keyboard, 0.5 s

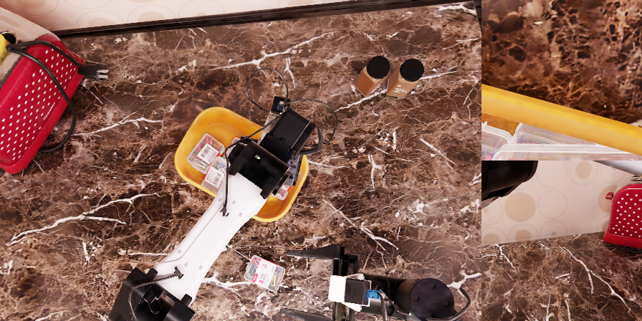R 73 730 -24, -99 1 14, 14 2 99, 76. L 50 898 204, 8 95 32, 97 0 -24, 68. Camera 951, -1 98 22, 100 1 0

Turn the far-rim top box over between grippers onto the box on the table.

L> x10
